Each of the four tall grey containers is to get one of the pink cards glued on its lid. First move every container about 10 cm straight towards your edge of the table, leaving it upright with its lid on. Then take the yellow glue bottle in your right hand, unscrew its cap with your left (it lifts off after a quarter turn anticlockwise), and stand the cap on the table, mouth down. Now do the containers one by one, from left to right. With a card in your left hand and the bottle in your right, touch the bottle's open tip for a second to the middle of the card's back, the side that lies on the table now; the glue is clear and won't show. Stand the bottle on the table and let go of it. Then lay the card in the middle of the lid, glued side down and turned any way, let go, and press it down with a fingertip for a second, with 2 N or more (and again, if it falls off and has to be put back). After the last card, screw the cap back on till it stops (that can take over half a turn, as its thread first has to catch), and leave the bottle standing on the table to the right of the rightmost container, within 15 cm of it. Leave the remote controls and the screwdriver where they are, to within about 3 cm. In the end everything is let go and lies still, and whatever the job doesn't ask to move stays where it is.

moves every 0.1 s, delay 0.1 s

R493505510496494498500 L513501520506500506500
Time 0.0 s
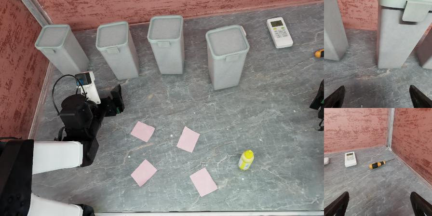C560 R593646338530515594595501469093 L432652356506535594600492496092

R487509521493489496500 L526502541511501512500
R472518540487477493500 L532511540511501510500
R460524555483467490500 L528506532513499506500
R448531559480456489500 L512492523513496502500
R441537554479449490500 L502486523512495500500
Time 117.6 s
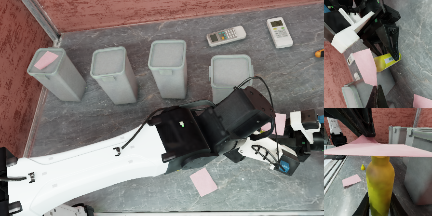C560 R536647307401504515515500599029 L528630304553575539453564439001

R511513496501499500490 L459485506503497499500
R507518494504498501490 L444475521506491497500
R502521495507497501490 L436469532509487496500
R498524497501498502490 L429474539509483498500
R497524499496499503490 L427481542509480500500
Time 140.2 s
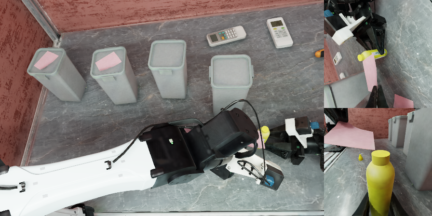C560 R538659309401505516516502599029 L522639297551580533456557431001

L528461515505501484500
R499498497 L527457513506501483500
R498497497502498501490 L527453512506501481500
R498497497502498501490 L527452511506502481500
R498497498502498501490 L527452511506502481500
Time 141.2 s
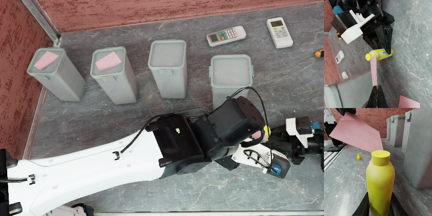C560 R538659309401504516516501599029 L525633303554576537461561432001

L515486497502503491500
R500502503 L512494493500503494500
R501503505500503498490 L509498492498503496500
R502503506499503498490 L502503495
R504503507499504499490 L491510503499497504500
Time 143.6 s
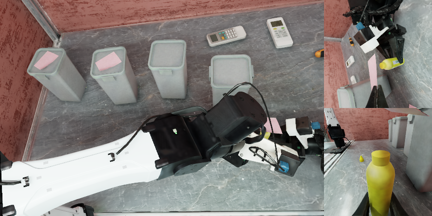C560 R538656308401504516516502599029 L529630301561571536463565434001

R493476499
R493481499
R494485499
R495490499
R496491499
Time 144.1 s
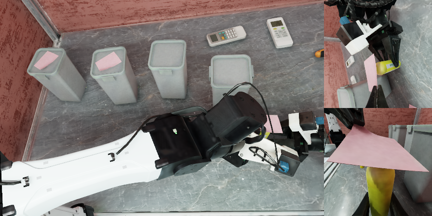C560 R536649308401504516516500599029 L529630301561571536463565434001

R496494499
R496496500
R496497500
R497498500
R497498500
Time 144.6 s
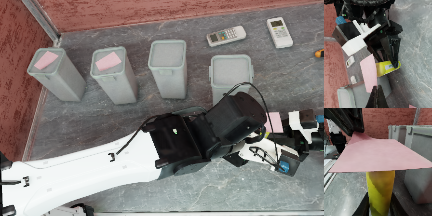C560 R536648308401504516516502599029 L530630301561570536464565434001

R497497500
R497497500
R498497500
hold
hold
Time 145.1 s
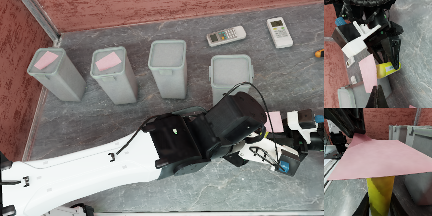C560 R535647308401504516516501599029 L530630301561570536464566434001

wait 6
R504504500 L493498499
R508509500 L486496499
R509516500 L478488504502498498500
R510522501 L473479511504497496500
R506528503 L468467530509491491500
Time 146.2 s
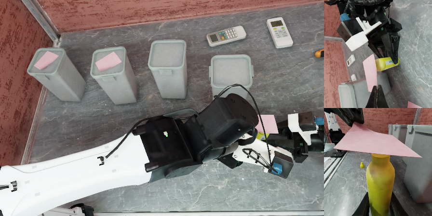C560 R537651307401505516516500599029 L525627301562568538466567434001

R503531504 L466459546513487487500
R502526503 L463462560516482486500
R502518503503498502490 L462466568518479487500
R502510504505498501490 L459477569518476491500
R502508503504498502490 L456484569517475494500
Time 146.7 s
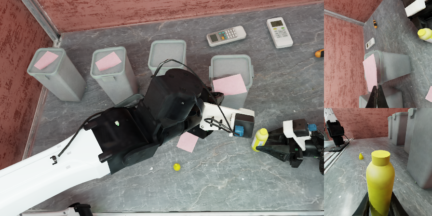C560 R537661308401506516516503599029 L509616322559552562491581442001

R502507501503498502490 L449489566515474497500
R502507500502498502490 L444491564513473499500
R502504499 L443496556511473501500
R502501499 L444501550509475502500
R502501499 L463512536504482504500
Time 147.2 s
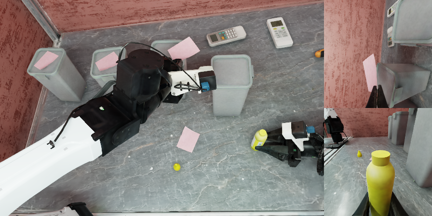C560 R537663308401505516516499599029 L487616345533541585509588454001

R502502499 L480521527500489505500
R502502499498498502490 L495525518497495505500
R502502499 L499525514496497505500
R501501499 L498516510498497503500
R501502498 L499508508
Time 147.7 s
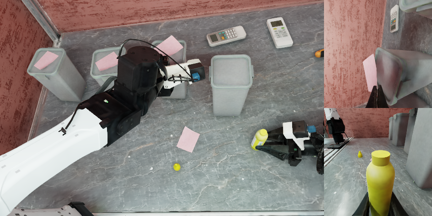C560 R538663309401504515515500599029 L482624351523546586507587452001

R500502498499500500529 L498503507
R500501499499500500529 L499502506
R500501500500501500520 L499503506
L499503506
L499503505
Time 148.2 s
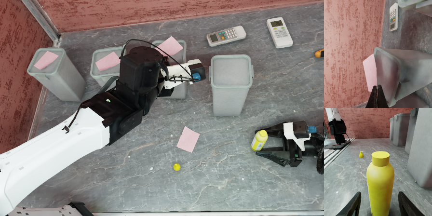C560 R538663308401503514514501599056 L482624352522545586507587452001

L499501504
L499498503
L500498502
L501498501
L501498500
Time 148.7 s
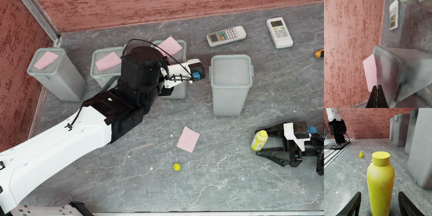C560 R538663308401503514514500599056 L482625353521545587508587452001

R500502501 L501498500
R500502501 L501498500
L501498500
L501498500
L501498500
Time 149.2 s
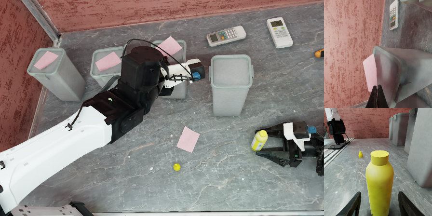C560 R538663308401503515515501599056 L482625353521545587508587452001

L501498500
L501498500
L501499502496501499500
L500500503492502499500
L499503503487503499500
L497510500482504498500
L497517496480504499500
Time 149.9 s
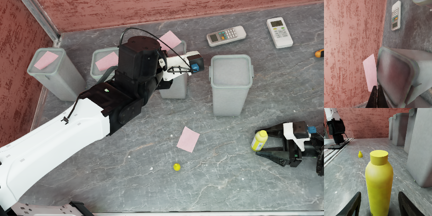C560 R538663308401504515515501599056 L481621356523549584509585448001

L497521492480504499500
L499524490484504500500
L499524490487503501500
L500520492491502501500
L500514494493501500500
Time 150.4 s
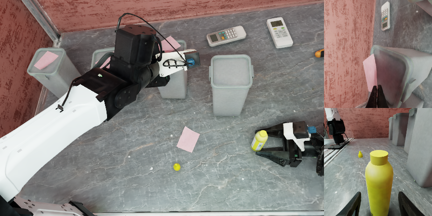C560 R538663308401504515515501599056 L481625355525560576507577437001

L500509495495501499500
L499507495495500499500
L499507496496500499500
L499507496496500499500
L499505497497500499500
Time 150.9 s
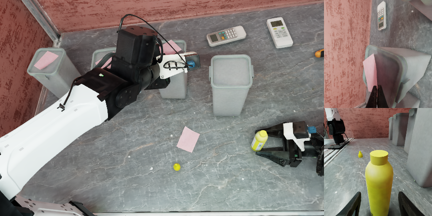C560 R538663308401504515515501599056 L481626354525562574507575435001

L500504497
L500502498498500500514
L500500499499500500513
L499496497501500500510
L498492495
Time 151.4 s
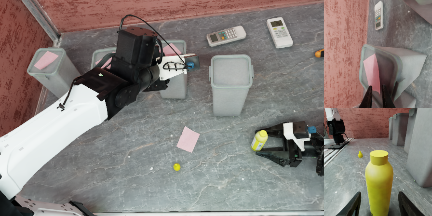C560 R538663308401504515515501599056 L480627353525564573507574433013

L497488492503501498500
L496484488504501498500
L496476489506501497500
L497476491506501497500
L500485502497502504500
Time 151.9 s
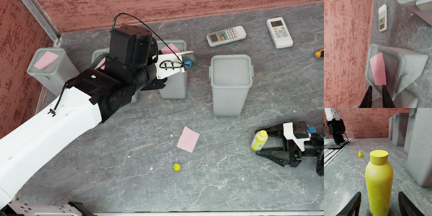C560 R538663308401504515515501599056 L480621352528560575510576436013

L504492513489503511500
L506495523483504517500
L504505525478504521500
L500518516474505523500
L497525509473505524500
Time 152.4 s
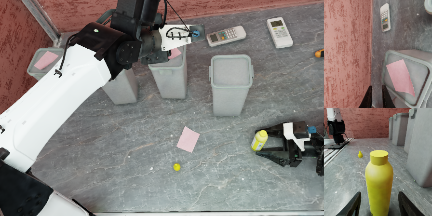C560 R538663308401504515515501599056 L484614365520573565499567426013

L492530496477504520500
L489532487482503516500
L487526482487503511500
L491515488492502507500
L494509493496502505500
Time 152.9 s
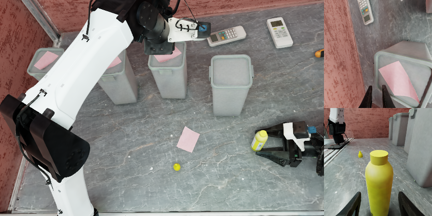C560 R538663308401504515515501599056 L483621364510586550489551414013

L496507496497502504500
L497506497498502503500
L498505497498502503500
L498505498499501503500
L499505499
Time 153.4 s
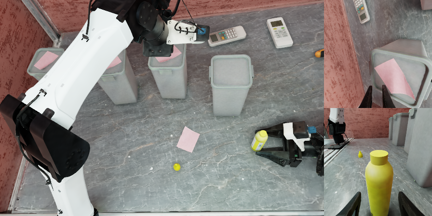C560 R538663308401504515515501599056 L482622364509587548487549414013

L499503500
L499503500
L500502499
hold
hold
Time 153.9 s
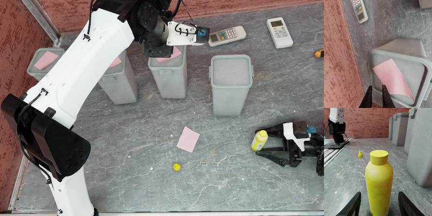C560 R538663308401504515515501599056 L482623364509588547486548414013

L500505498499500501500
L500510497497500501500
L500515496496500502500
L500519495495501503500
L500520495495501503500
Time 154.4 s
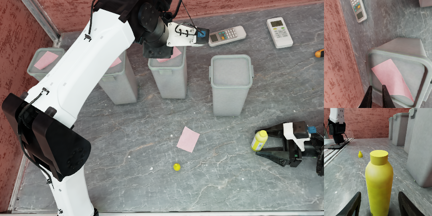C560 R538663308401504515515501599056 L482625363507589546485546413013

L500518496495500502500
L500516496496500502500
L500515496496500502500
L500514495496500502500
L500514495496500502500
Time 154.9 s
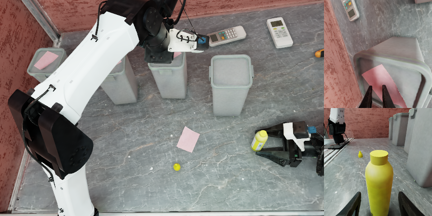C560 R538663308401504515515501599056 L481629363505590543484543411013

L500514495496500502500
L499514496496500502500
L499514496496500502500
L499514496496500502500
L500514495496500502500
L500514495496500502500
L499513496496500502500
L498513496496500502500
L498513495496500502500
L499513495496500502500
